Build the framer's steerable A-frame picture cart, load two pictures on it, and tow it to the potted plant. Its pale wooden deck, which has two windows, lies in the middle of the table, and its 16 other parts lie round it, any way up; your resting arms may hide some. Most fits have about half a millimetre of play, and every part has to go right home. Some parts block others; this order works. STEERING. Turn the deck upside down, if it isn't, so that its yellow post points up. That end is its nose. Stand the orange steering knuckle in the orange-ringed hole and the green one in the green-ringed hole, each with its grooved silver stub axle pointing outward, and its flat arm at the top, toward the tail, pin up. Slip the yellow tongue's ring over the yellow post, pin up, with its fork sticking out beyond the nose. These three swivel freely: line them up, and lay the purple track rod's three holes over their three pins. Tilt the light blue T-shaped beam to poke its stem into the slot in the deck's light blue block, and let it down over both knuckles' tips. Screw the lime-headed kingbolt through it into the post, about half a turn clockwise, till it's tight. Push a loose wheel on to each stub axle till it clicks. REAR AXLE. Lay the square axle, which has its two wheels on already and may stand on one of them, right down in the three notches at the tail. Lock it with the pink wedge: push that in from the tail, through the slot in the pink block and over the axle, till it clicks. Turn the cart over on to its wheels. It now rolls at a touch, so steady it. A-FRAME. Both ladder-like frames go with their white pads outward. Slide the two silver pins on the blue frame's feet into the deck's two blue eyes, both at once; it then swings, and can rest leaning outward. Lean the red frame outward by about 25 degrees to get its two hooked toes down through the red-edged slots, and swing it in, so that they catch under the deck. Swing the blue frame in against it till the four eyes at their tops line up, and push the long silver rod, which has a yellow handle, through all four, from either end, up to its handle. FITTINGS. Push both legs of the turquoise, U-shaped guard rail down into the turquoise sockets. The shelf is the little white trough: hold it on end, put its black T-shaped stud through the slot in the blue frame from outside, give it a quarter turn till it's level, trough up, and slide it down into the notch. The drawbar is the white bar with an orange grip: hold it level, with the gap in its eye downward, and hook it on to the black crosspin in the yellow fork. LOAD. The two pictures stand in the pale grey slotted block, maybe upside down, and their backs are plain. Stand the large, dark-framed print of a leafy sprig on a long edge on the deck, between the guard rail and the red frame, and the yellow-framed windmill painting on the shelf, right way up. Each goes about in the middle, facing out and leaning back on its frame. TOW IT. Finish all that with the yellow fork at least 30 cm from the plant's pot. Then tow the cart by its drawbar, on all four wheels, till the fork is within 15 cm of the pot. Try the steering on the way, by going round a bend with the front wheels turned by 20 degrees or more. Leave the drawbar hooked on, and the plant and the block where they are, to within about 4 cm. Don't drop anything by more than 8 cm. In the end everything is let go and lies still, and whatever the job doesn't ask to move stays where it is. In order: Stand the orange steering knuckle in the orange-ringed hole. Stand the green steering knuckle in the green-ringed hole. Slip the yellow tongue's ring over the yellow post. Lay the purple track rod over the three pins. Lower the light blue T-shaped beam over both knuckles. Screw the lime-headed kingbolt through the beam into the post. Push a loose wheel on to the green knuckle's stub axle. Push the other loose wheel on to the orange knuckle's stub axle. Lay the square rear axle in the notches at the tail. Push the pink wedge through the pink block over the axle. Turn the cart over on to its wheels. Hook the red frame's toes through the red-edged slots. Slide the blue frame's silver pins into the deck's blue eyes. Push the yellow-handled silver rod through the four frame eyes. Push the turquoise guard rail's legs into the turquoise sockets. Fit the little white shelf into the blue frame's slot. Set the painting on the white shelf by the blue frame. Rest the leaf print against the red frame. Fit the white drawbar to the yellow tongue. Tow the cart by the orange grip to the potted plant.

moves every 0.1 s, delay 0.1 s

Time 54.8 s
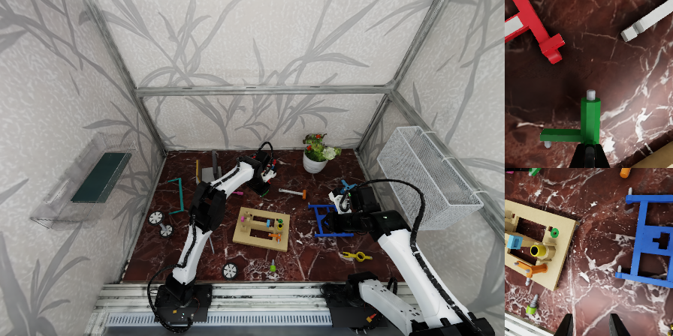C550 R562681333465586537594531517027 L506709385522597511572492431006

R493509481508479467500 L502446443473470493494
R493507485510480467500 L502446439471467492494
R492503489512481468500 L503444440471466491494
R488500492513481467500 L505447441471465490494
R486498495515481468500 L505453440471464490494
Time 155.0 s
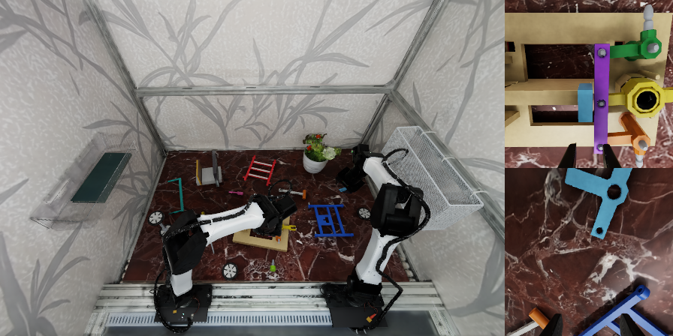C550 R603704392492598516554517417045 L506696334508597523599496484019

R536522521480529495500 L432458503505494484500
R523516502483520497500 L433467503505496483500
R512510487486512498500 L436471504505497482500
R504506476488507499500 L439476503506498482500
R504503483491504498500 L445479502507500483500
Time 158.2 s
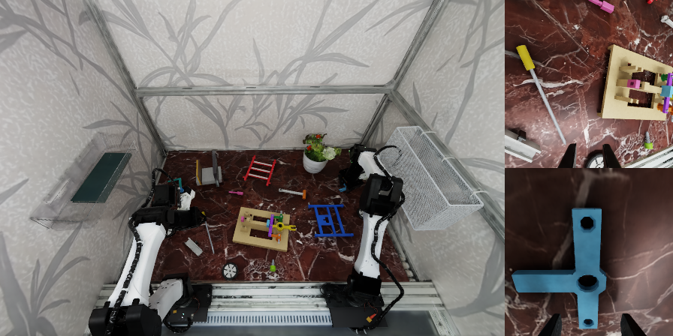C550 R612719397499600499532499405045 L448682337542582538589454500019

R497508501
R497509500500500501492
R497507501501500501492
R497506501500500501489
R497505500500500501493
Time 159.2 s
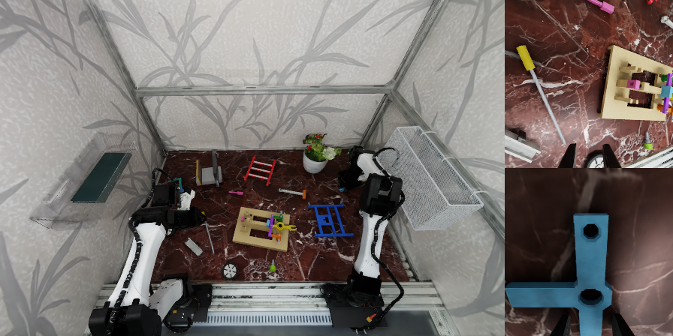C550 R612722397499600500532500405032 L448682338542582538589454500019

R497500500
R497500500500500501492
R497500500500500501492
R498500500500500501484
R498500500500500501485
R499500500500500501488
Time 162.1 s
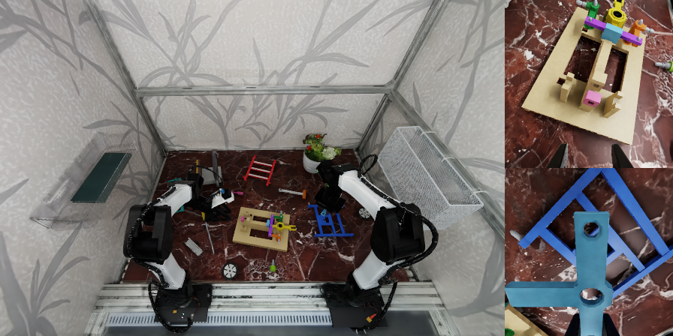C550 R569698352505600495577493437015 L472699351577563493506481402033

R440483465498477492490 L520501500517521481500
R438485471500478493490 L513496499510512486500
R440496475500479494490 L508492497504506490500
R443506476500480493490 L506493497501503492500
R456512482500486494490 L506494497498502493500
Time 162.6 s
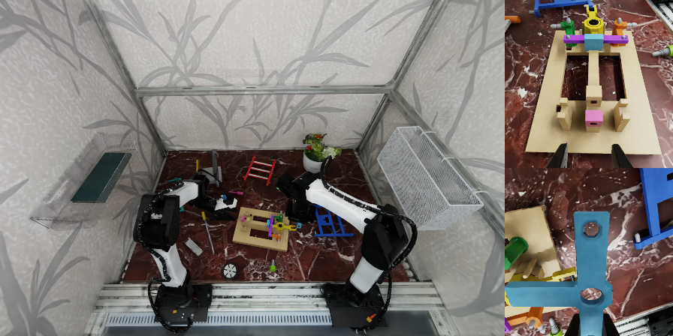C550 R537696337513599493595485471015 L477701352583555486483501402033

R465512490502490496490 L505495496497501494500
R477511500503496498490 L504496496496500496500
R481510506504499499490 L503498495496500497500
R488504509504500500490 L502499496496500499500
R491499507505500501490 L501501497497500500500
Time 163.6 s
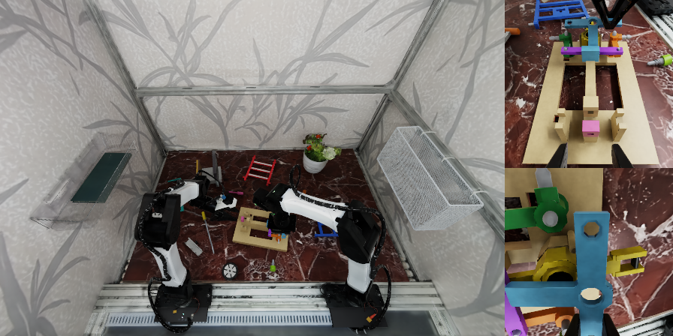C550 R527704334519598492596480479015 L479700351585550484482500402033

R496494505503499502490
R496496503502499502490
R500498501
R503498498
R504498498
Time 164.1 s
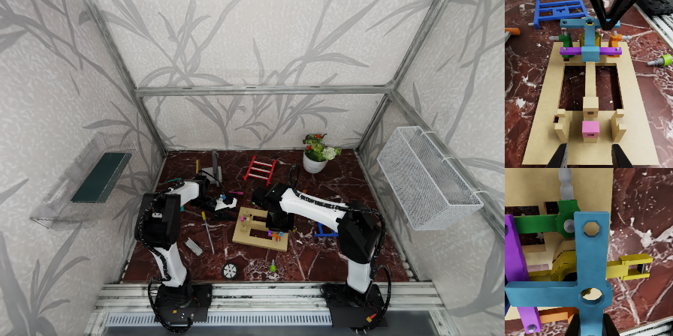C550 R525703335517599496596483479015 L479700351585550484482500402033

R504498498
R504498498
R504498498
R503499498
R503499498
R503500498
R502500499
R502501499
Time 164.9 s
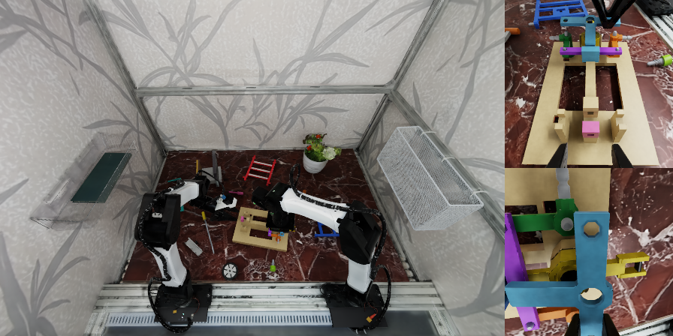C550 R526702335517598496596483479015 L479700351585550484482499402033

hold
hold
hold
hold
hold
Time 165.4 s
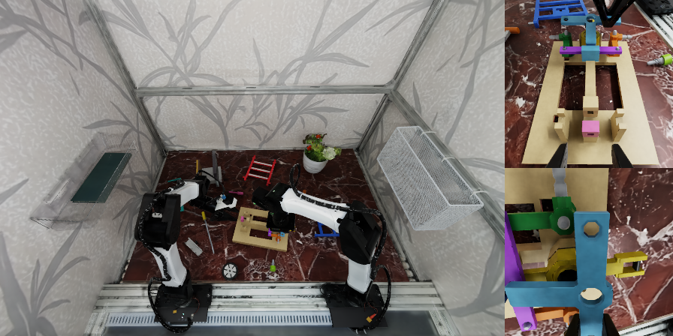C550 R526702335517598495596482480015 L479700351585550484482499402033

hold
L505503499
L510507498
L509507498
L509509496499500499500
L508509496
L509510495
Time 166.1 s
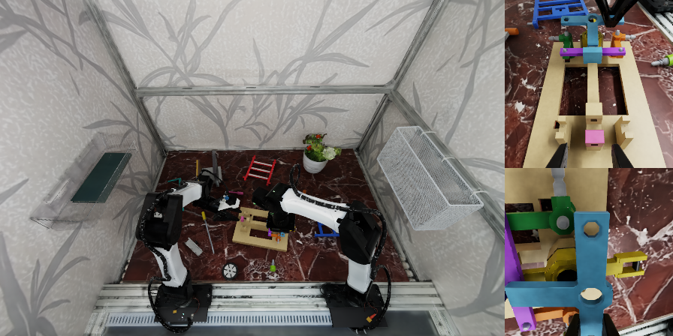C550 R526702335518598495596482480015 L482702352585550484481501402033

L507508495
L507507496
L506507496
L507508495
L507507495
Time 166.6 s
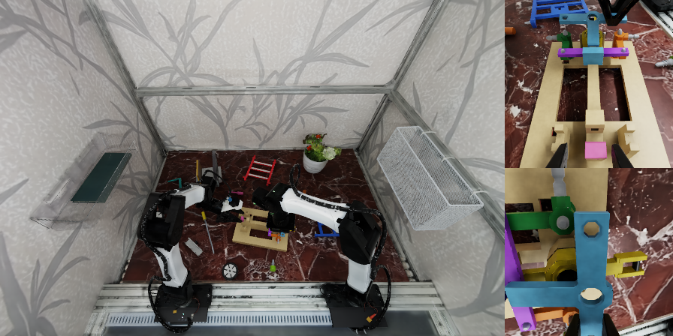C550 R526702335518598495596482480015 L484704351585551484481501402033

L506506496
L504505496
L502504496
L501504496
L501504495
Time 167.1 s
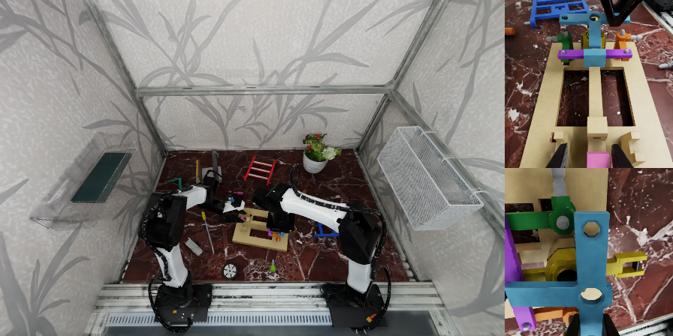C550 R526702335518598495596482480015 L486705351585551485482501402033

L501503495
L501501497
hold
hold
hold
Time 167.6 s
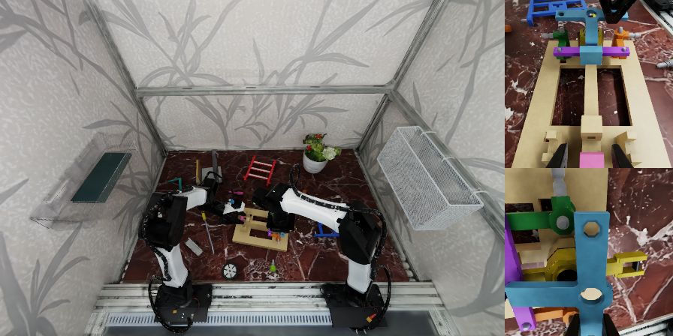C550 R526702335518598495596482480015 L486706350585550484482500402033

L501499499499500499493
L500499499499500499493
L500499499500500499486
L500500499500500500486
L500500500500500500487
L500500501500500500490
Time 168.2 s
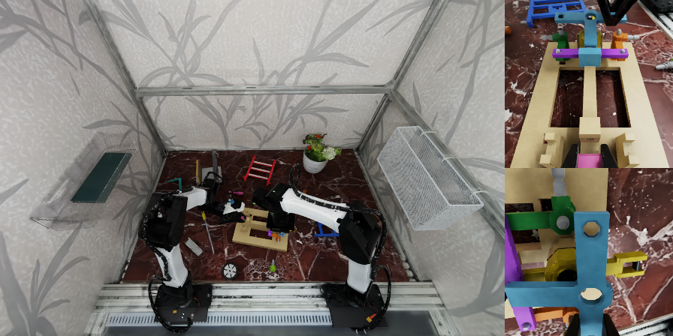C550 R526702335517598495596482480015 L486706350585550484482499402016

L500500501500500500494
L500500501500500500494
L500500501500500500494
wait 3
R499501500
R498502501
R497503501
R496504501
R496504501
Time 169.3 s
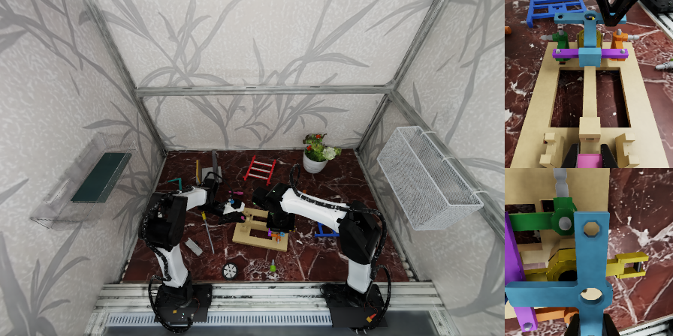C550 R526702335517598496596482479015 L486706350585550484482499402016

R497504501
R497504501
R497504500
R496504501
R495504501
R494504501
R492504501
R491503502
R491503501
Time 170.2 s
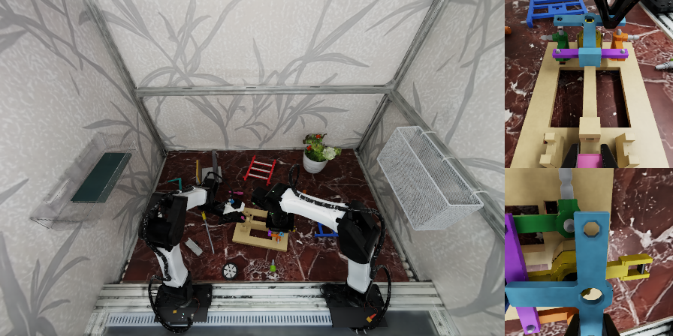C550 R525703335517598496596483480015 L486706350585550484482499402016

R493503501
R495503500
R495503500
R495503500
R495503500
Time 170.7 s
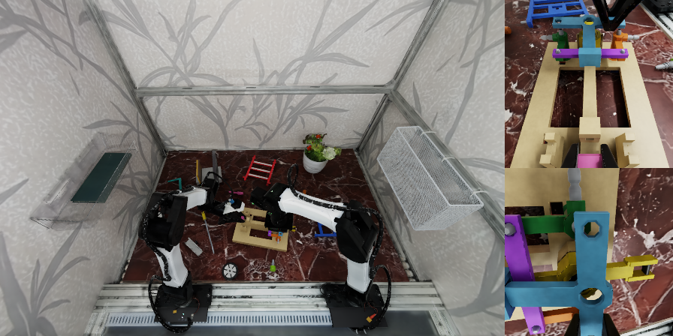C550 R524703336517598496596482480015 L486706350585550484482499402016

R496502500
R497501500
hold
hold
hold
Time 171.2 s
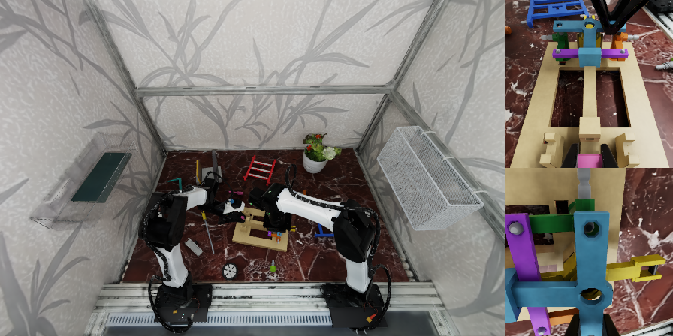C550 R523704336517598496596482480015 L486706350585550484482499402016

hold
R500501500500500503490
R500502500500500505490
R500503500501500507490
R501503499501500508490
R499504498501499509490
R499504498500499509490
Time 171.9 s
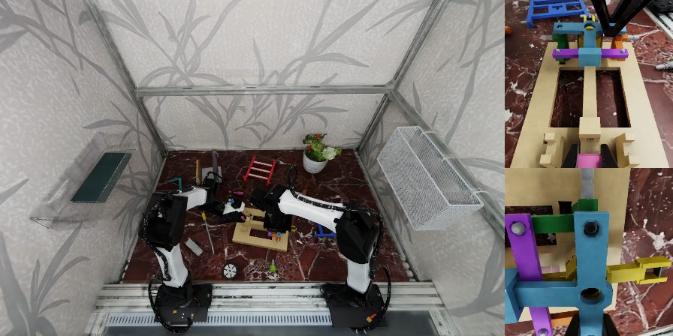C550 R523704336514599497597486479015 L486706350585550484482499402016

R499504498500499509490
R499505499500499510490
R499505499500498510490
R499505499500498510490
R500504499500498507490
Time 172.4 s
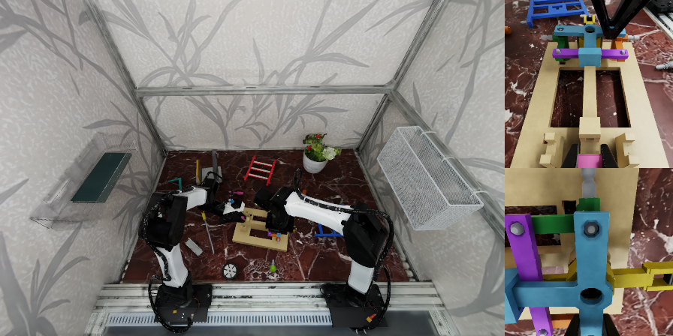C550 R522705336505600499597495478015 L486706350585550484482499402016

R500503499500498505490
R500503499500498504490
R500503499500498503490
R500503499500498503490
R500503499
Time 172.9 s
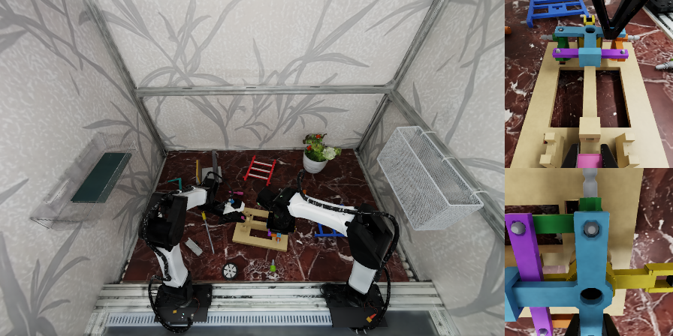C550 R523706335501600499598499478015 L486706350585550484482499402016

R500500500500500500490
hold
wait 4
R500500500500500500514
R500500500500500500510
R500500500500500500508
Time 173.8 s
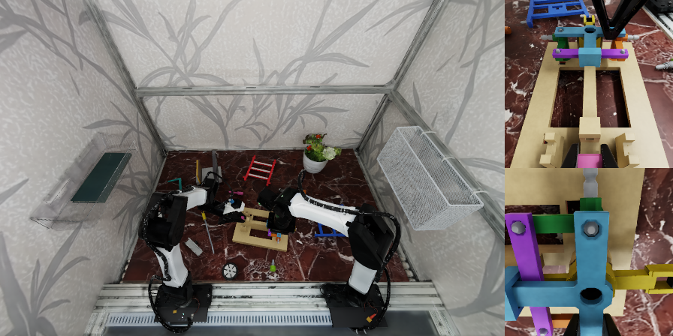C550 R523706336500600500598500479025 L486706350585550484482499402016

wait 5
R501490500
R501480500
R501471499501495499500
R501466497503490499500
R505470493505476498500
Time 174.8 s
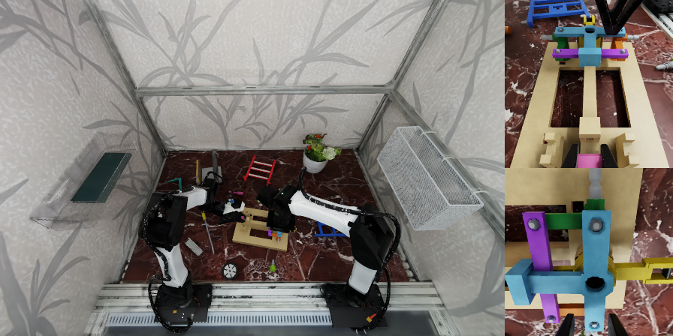C550 R522701336500600500598500481025 L486706350585550484482499402016

R508473490508464497500
R506475488510455498500
R505480487511451497500
R505486486511449496500
R502490487512448497500
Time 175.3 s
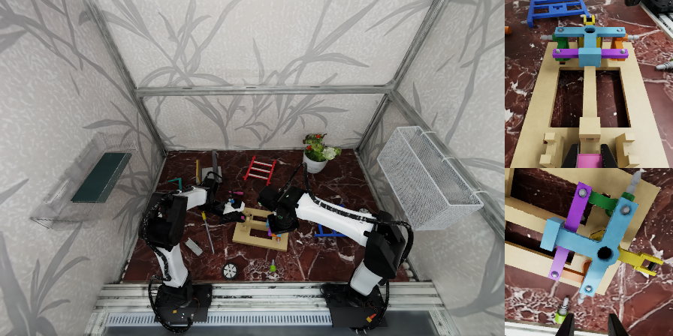C550 R523694331500600508596498529025 L486706350585550484482499402016

R499491488512448498500
R497491488513449499500
R494492489513449499506
R493494488513449499506
R491496488513449500506
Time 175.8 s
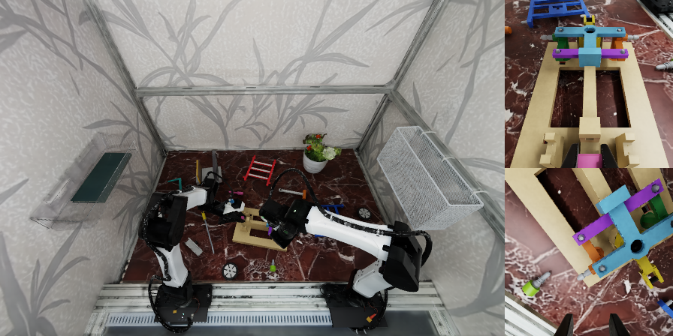C550 R523693324496599516566491575029 L486706350585550484482499402016

R490498486513449501500
R489499486512449501507
R487499486512449501506
R486500486512449502506
R486502485512449502500
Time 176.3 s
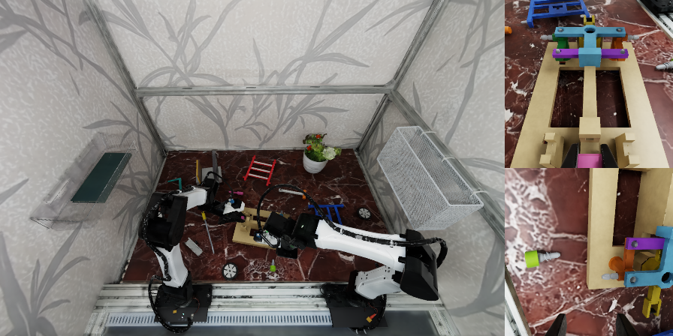C550 R522696317488597521511481597038 L486706350585550484482499402016

R486503484512449502500
R485503483511448502500
R484504482510448503508
R484505482510449503508
R485506482510448503506
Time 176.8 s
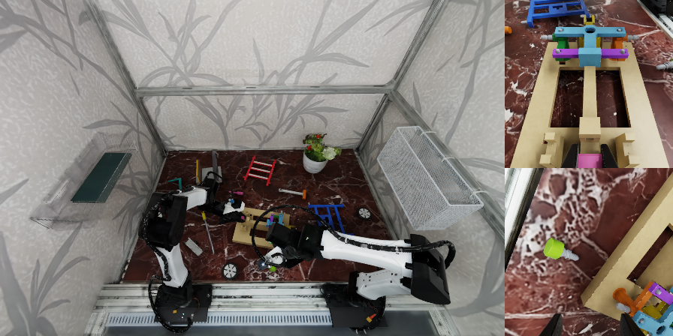C550 R520701311477595520449471581048 L486706350585550484482499402016

R485507482510447503500
R485513480509447503500
R486519478509447503500
R491530482507459504500
R495539487504472504500
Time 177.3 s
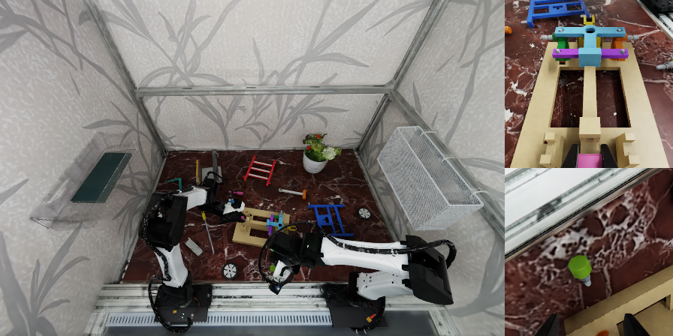C550 R519708305470594513415467540049 L486706350585550484482499402016

R495529493502484504500
R490511496501490505500
R486496499501494507500
R489494498501496506500
R492496497500497505500
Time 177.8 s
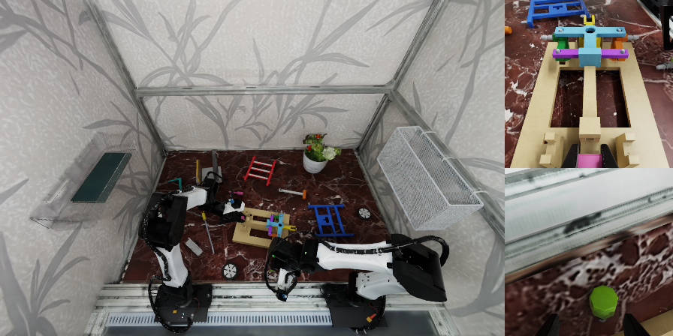C550 R519717304467594511409465524049 L486706350585550484482499402016

R495497497499498504500
R497497496499498503500
R499498497
R500498498
hold
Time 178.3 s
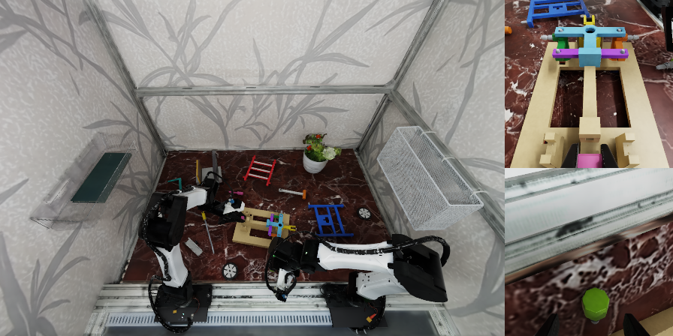C550 R518716303464593509410463523049 L486706350585550484482499402016

hold
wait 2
R497503499
R495504499501499500500
R495505499
R496508501
